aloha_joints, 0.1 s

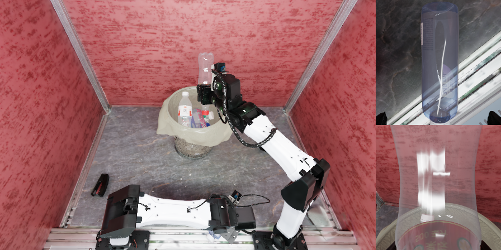R joints 36 105 111 -22 14 16, 475 -16 394, 90 33 -28, 28 -94 -18, 60. L joints -86 103 81 -56 -11 -46, 55 -67 108, 20 -17 -96, -64 -76 0, 89. Camera -112 55 880, 63 0 -78, 1 -100 0
[-1.508, 1.806, 1.408, -0.979, -0.195, -0.797, 0.99, 0.625, 1.837, 1.933, -0.386, 0.251, 0.281, 0.66]

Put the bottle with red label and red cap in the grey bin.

[-1.508, 1.806, 1.408, -0.979, -0.195, -0.797, 1.00, 0.635, 1.829, 1.941, -0.367, 0.256, 0.270, 0.21]
